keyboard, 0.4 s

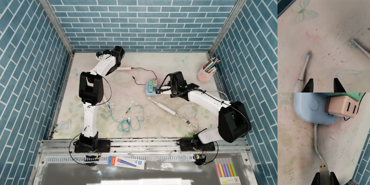R 213 823 499, -9 80 59, -15 -59 79, 15. L -227 815 619, -56 79 26, 64 21 74, 30. Camera 930, 1 87 49, 100 -1 0

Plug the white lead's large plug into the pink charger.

R> a36 r11 w16 q8 l14 x15 L> x1
